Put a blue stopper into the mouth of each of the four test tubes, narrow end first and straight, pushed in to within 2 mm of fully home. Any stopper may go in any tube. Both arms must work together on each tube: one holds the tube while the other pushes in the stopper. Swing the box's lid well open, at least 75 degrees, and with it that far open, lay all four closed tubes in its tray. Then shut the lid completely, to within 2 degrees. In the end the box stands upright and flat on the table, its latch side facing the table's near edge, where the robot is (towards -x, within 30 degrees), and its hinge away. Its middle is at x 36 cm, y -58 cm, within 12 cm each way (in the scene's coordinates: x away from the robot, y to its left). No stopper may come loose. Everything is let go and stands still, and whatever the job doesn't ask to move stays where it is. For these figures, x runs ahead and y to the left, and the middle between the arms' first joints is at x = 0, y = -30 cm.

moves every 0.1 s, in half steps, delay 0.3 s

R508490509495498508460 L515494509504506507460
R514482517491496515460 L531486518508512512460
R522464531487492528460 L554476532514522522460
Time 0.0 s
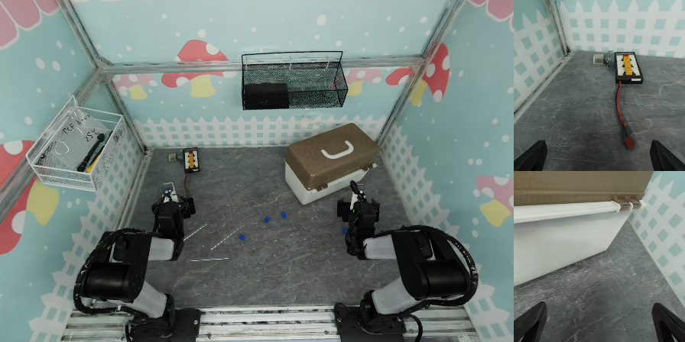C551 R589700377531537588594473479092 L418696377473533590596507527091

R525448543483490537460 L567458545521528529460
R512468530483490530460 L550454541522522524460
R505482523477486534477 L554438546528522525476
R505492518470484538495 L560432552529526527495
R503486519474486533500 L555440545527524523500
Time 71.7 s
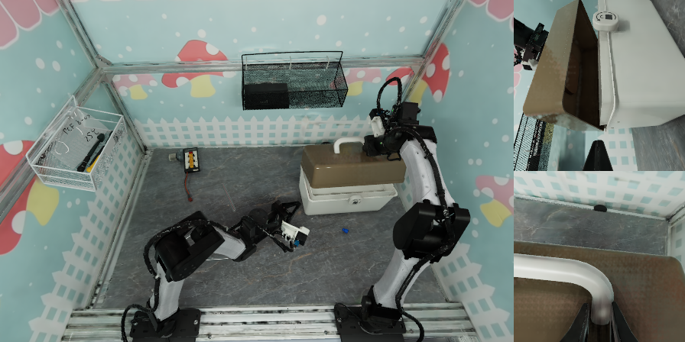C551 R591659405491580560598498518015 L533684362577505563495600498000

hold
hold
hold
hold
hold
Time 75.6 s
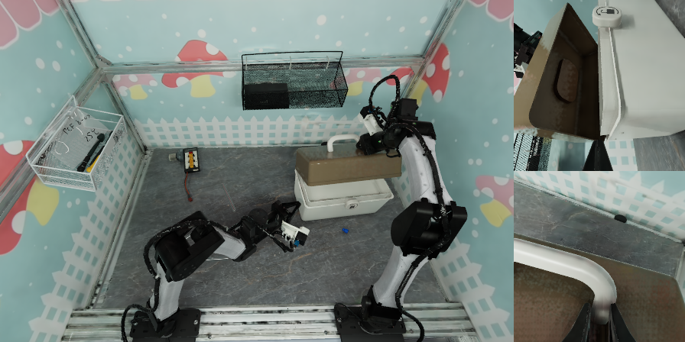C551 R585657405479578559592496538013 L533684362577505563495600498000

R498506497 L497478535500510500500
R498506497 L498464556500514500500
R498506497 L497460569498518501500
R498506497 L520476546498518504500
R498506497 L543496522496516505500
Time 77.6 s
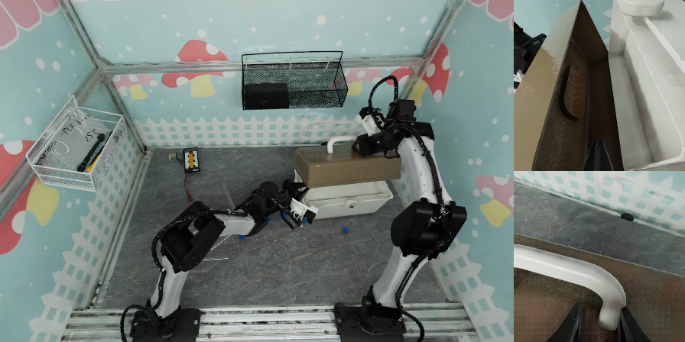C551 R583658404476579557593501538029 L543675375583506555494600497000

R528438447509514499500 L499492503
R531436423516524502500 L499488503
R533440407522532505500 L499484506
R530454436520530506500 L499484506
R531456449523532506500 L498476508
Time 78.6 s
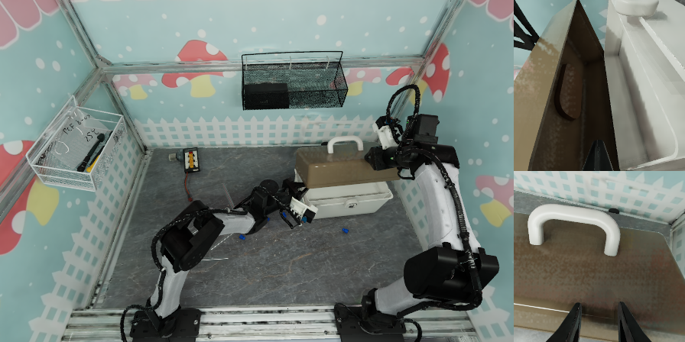C551 R587648381487572568598497521029 L543676377584509554492600495000

R518492510507510503500 L492422539506498494500
R518492510507510503500 L491424541507500496500
R517492508507510503500 L492432543
R514492507506508501500 L491442546
R508492505504504500500 L493458545
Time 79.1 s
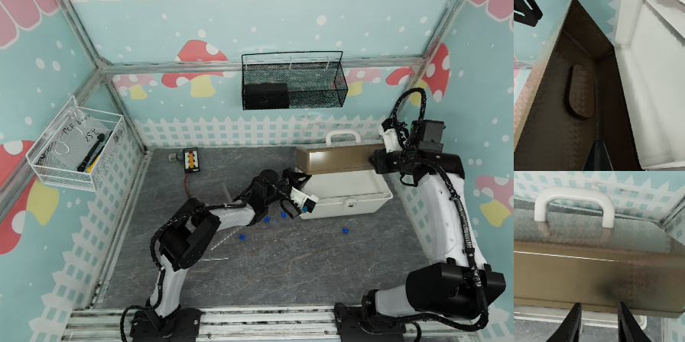C551 R588646381489571570598498517029 L542665385583506556494600497000

R504492502 L496488531
R502496499 L500514529494502506500
L505534526489502509500
L506536527489502509500
L503534519491502508500
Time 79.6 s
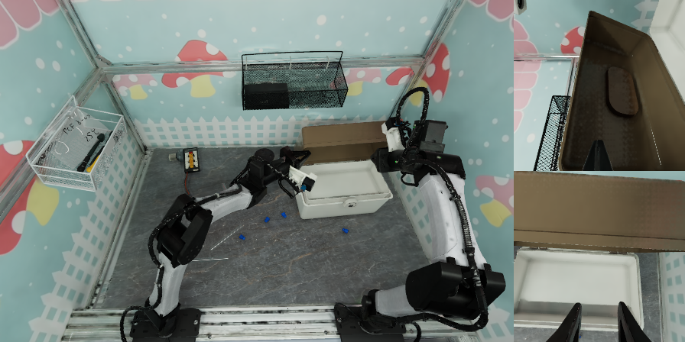C551 R589646382491569572599498515029 L540652393583499556499600503000

L501532516493502507500
L503532515492502505500
L504530517492502505500
L504532517492502505500
L504530514492502505500
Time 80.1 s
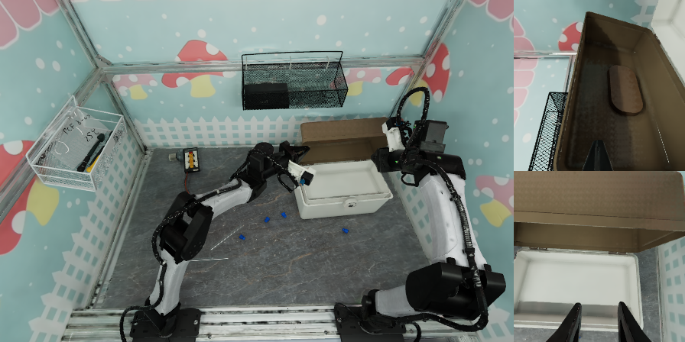C551 R589645382491569572599497515029 L540652397583501556498600501000

L505532511492502505500
L505534511492502505500
L506534506492502505500
L507536503492502505500
L506534501492502505500
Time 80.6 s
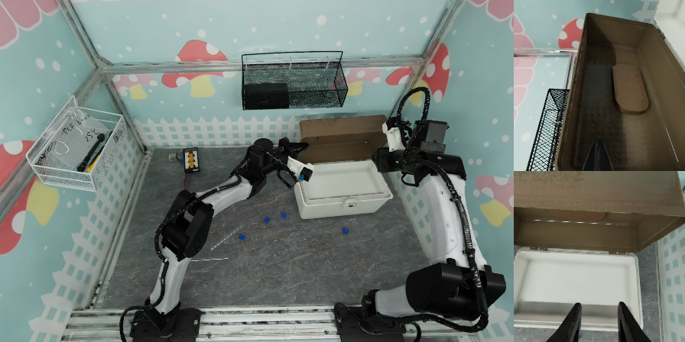C551 R589645382491569572599497515029 L540651400583501556498600501000

L507534500492502505500
L507534500493502504500
L507534500493502504500
L504530500493502504500
L503522498495502503500
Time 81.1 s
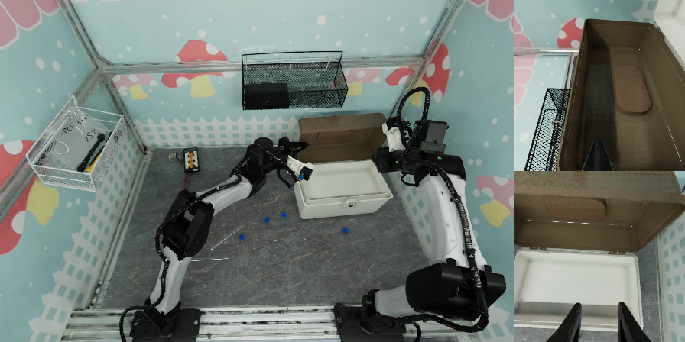C551 R589645382491569572599497515029 L540652401583502556497600501000

L502510496
L501504497
L501504497
L502504499
L502504499
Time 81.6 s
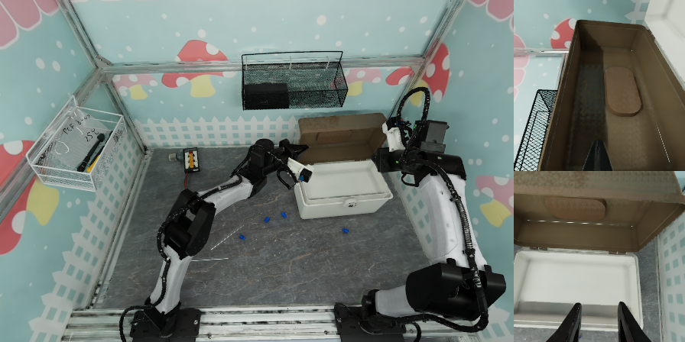C551 R589645382491569572599498515029 L540655401583505555496600498000

L502504499
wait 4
R479500501493502507500 L474502493
R461500502486504511500 L447504489
R443498503479508518500 L422502479494496499533
R428496506475510521500 L406466472497492492533
R437504505472512520500 L417428470504492488522
R431510499467516523500 L432422461498490482500
R423512495464518525500 L442446454486486483500
R435510494469516522500 L455468460484486486500
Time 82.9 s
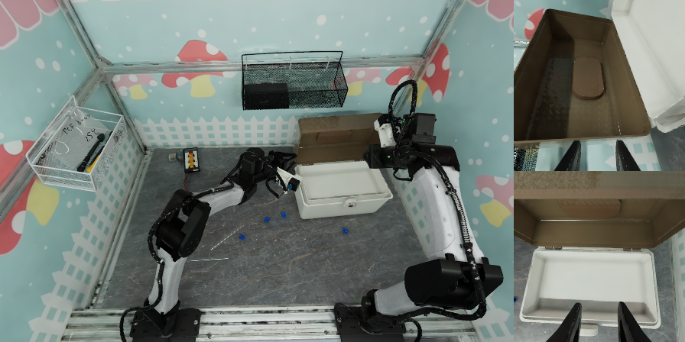C551 R579644382486575565599507513029 L528667398580516557491599486032

R432516482468516521500 L455478467482482487500
R429518474467518519500 L453482468478478488500
R421518473469516518500 L451488465476478489500
R421522465470514517500 L450484466476478489500
R428526458471516514500 L450486466475476490500
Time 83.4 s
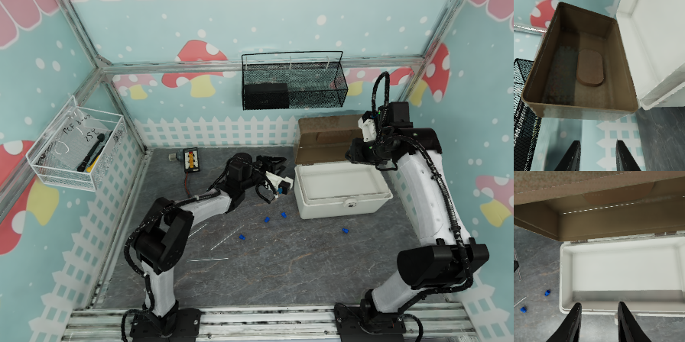C551 R566645381481583552598520504029 L519667390577519560497596473032

R430526454473516510500 L450494466473476491500
R429532453475516509500 L450498463473476491500
R432538449475516506500 L451502460472476490500
R439540446477516505500 L452504459471478492500
R440536448479518501500 L452504462470478491500
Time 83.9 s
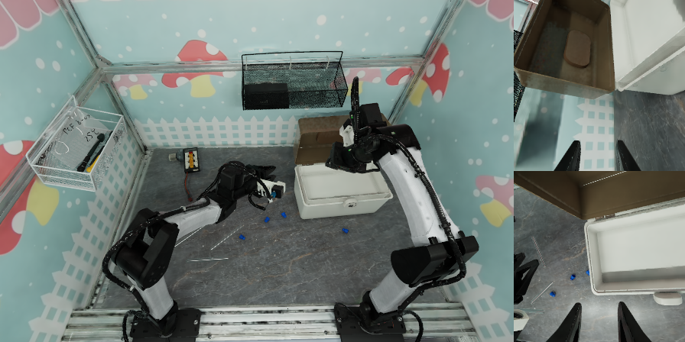C551 R548649372475589538596529495029 L509670382569530565505589454032

R441536452482520502500 L452504462471478492500
R442538459481520500500 L451506460471478492500
R446552471480522499500 L450510459471478492500
R446558482481522496500 L450512459471476492500
R446570490480522494500 L451512460471476492500
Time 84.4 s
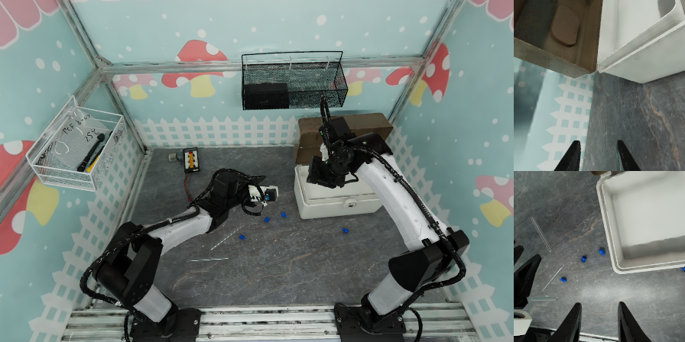C551 R535658362476593526595529485029 L502675375563541566514577438032

R446584497476522492500 L451514460470478493500
R449588502476522492500 L448514460470478493500
R451586505477522491500 L450516459470478493500
R450588504477522491500 L447518458470478493500
R449588502476522489500 L444520460468476494500
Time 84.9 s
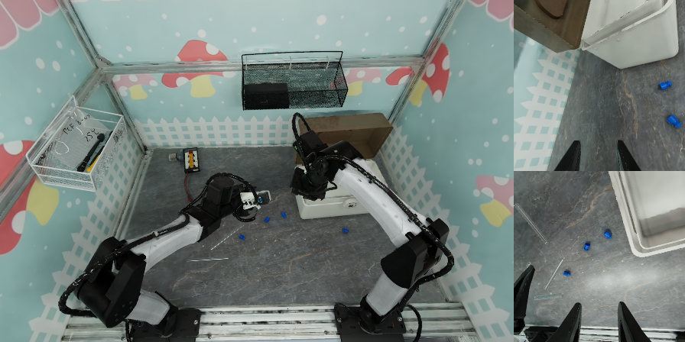C551 R526669359480597517593524473029 L495679368558551563523564427032

R448586500477520491500 L444520460468476494500
R446582501477520491500 L445520459468476494500
R444576502478520492500 L446522456468478494500
R442572502480520494500 L449522457468478494500
R443576496477520494500 L449522454468478494500
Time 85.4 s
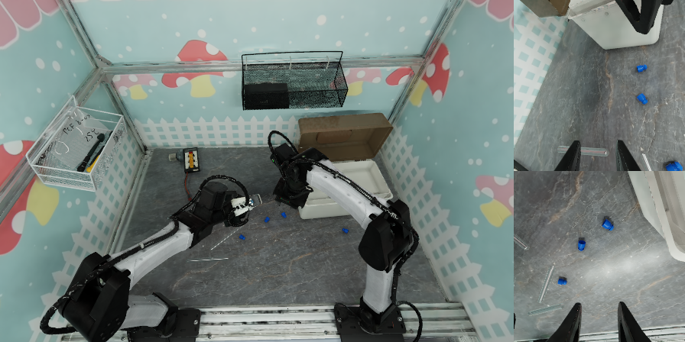C551 R517686360488599503591513460029 L486684360552563559534548419032

R444578493474518493500 L450524451467480493500
R447574491477518494500 L453524452470482493500
R468580494480514494500 L448528445464480492500
R489586498484510494500 L446530437459478491500
R497564502490506495500 L460522449469484492500
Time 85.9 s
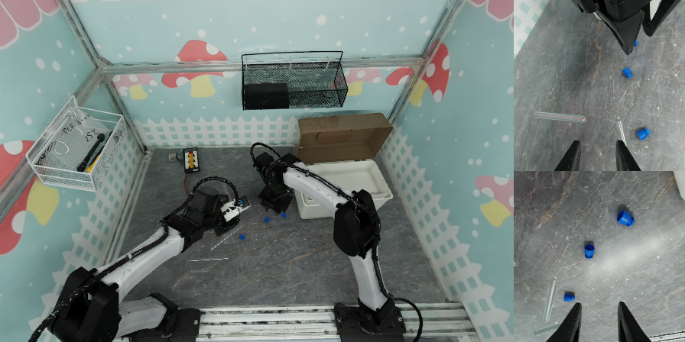C551 R506700362490599493587505450029 L477690353545573552547530417032

R499546498492504495500 L462522448469486492500
R500528493492504495500 L465522449471488492500
R502522492492504495500 L463520450471486492500
R503522491492502495500 L475512461480492494500
R505522490492502495500 L488514470487496494500
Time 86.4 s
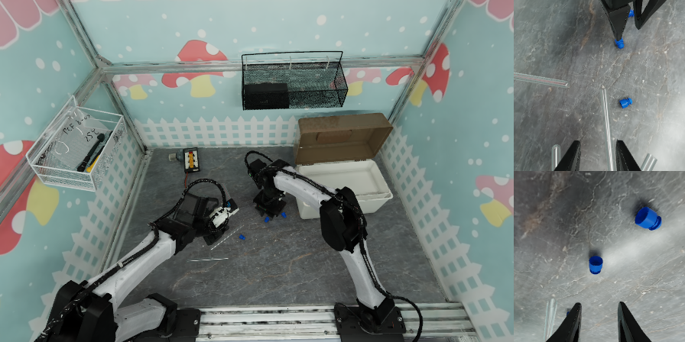C551 R504709362490599489585503448029 L467696345542582540559509420032

R503518491494502494500 L493518478492498495500
R505514492495502496500 L494522483495498496500
R503508493 L495516489
R504502495 L498508497500498496500
R502500496 L498506501
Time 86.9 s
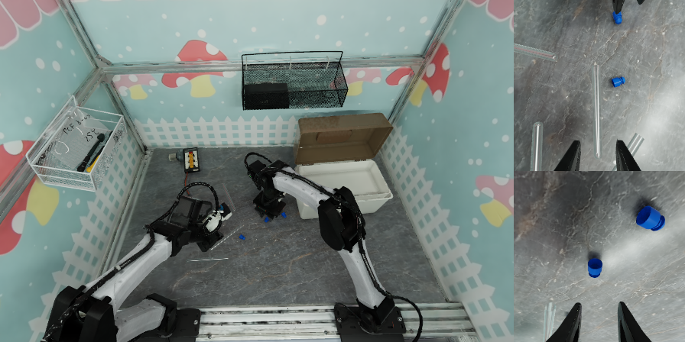C551 R504711362492599487584500446029 L464701340541585533562500422032

R502500496 L498506501
R502500496 L497512499
R502500496 L499508498
hold
L502494503
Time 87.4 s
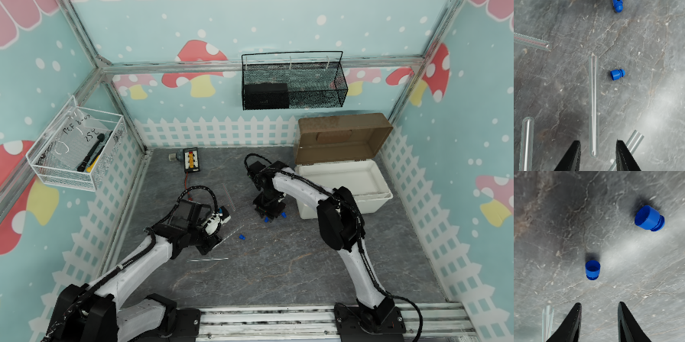C551 R504711361492599487584500446029 L464704339541585532563499422032

L501494502
L501494502
L500494500
L500494500
L500494500
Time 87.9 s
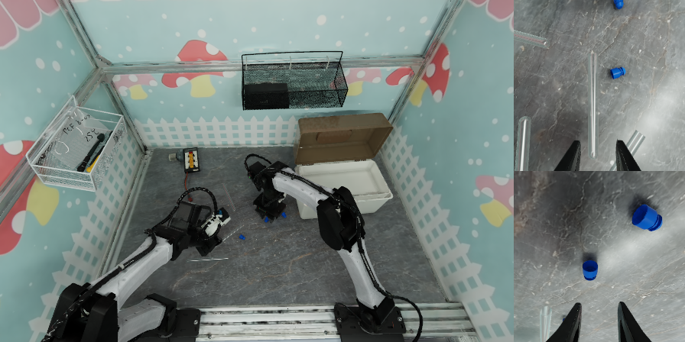C551 R505712361492599486584499446029 L463705339542585532563499422032

L500496500
hold
hold
hold
hold
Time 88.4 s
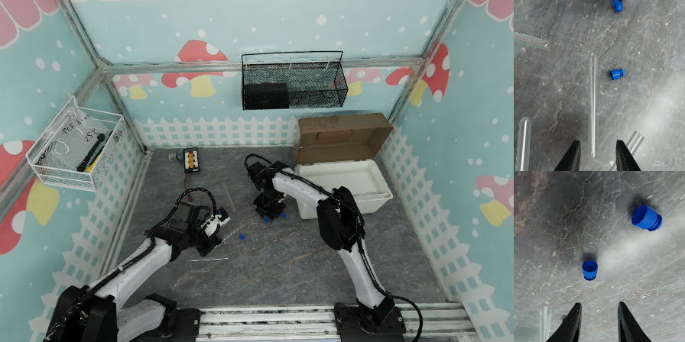C551 R505712361492599486584499446029 L464704339542584533563499422032

hold
R503508515500504500500 L511518514498500501500
R505522530500510500500 L520536528
R504532536500512500500 L529554538498498501500
R503536538502512499500 L531554542
R498530534503510501500 L530542543503494498500
R490522528505506504500 L522532538506492498500
R487518525508504505500 L515528531506492498500
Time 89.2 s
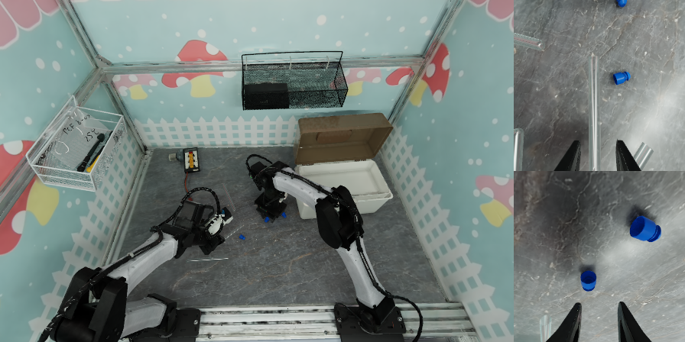C551 R507716363494599484582496443029 L466711343542585530562497421032

R489518524508504505500 L510528522503492501500
R491518520505502504500 L505524516501494502500
R495522515 L503522512501494502500
R498524511 L502522506501494502500
R499526510 L500524504499494503500
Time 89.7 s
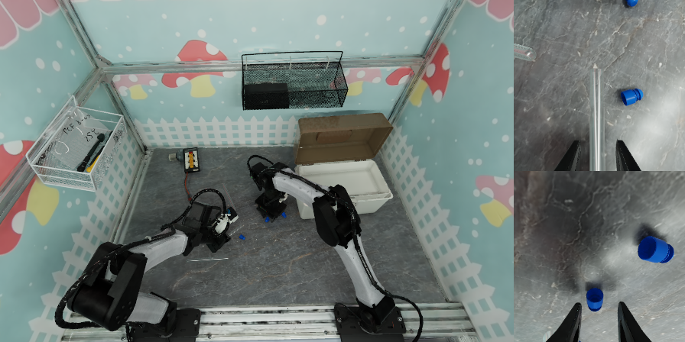C551 R506718365492599486581498441029 L469717347543584532563497422032

R499528510 L499526503498496504500
R499530510 L499526503
R499528510 L499522503
R498522508 L498518501
R499516510 L499512503
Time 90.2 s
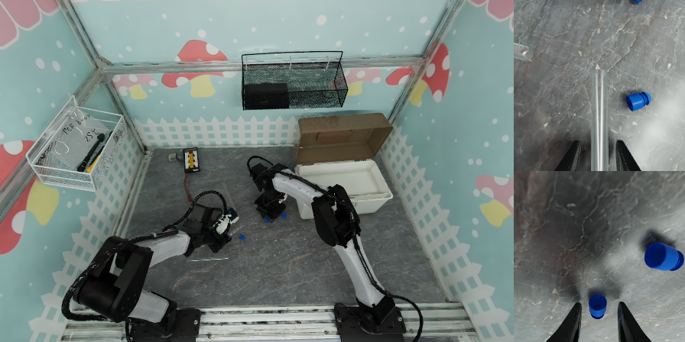C551 R506720366492599486581498441029 L470719348544584533563498423032

R498514508 L498512501
R498514508 L499512498498496504500
R498514508 L499514498498496504500
R498514508 L499512498498496504500
R498514508 L497506499
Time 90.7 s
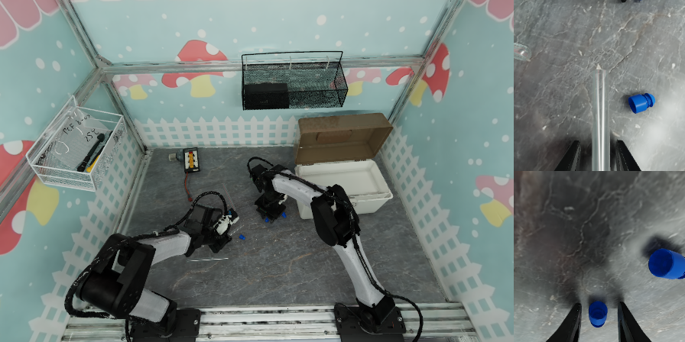C551 R506721366492599486581499441029 L470720348544583534563498423032

R498512508 L497504499
R498512508 L496504498
R498512508 L498504497
R500512507 L498504497
R502512506 L498504497
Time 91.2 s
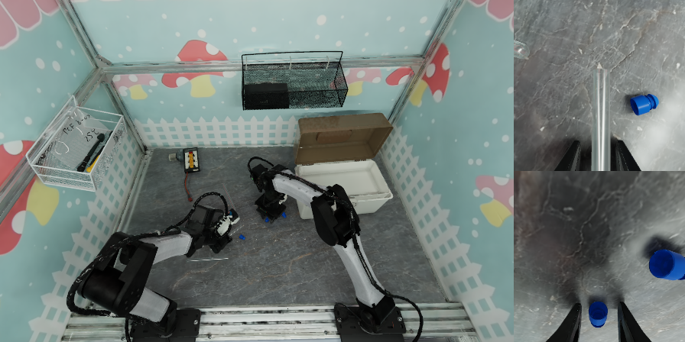C551 R506721366491599486581499441029 L470721348542584534564499424032

R500512504 L498504497
R502512506 L498504497
R502512506 L498504497
R502512506 L498504497
R500512504 L498504497
R505502511 L498504497
R510490515 L498504497
R508496516 L498504497
R508502512 L500504496
R506508506 L501504497
R508512505 L498504497
R508512505 L498504497
R508512505 L500502496
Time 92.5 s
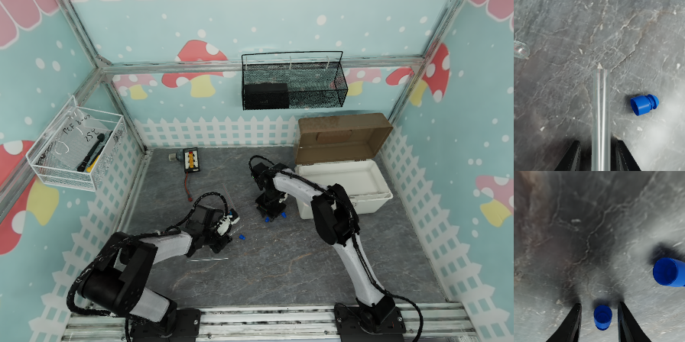C551 R506721367490598486580500440029 L470721348542584534565499424032

R508512505502498496471 L500504496498500501468
R509512503501498494471 L498504497498500501468
R508512502501498494487 L500504493497500499487
R507512500501498494487 L500502493497502499488
R507512500501498494487 L500504493497502499488
R507512500 L500504493497502499488
R507512500 L502504492
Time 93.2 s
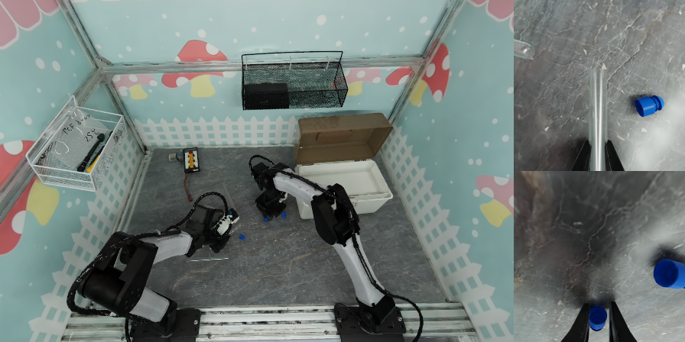C551 R506721368490598486580500440014 L469721349541584536565500424013

R509512499 L502504492
R507512500 L500502493
R507512500 L500502493
R507498500 L500492493
R507486500 L502480492
R506460501 L502456492
R506434501 L504430495
R503390493504500500490 L525398494493504493490
R500352481505502504490 L547370499492506484490
R501324468507506507490 L576356492483510473490
R499342469507506507490 L561394487485508476490
R502324466512508511490 L568402473477508472490
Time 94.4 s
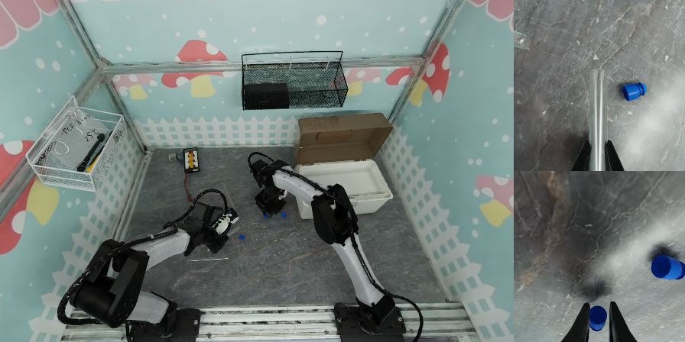C551 R506716369492599487580499440014 L470713346540587528564495424013

R521326458513510513490 L576400463471510469490
R521358458509508511490 L569408477480508472490
R536348456512510516490 L580394480479510468490
R566360455514512517490 L580394470472510468490
R596366450515514519490 L595378467467512464490
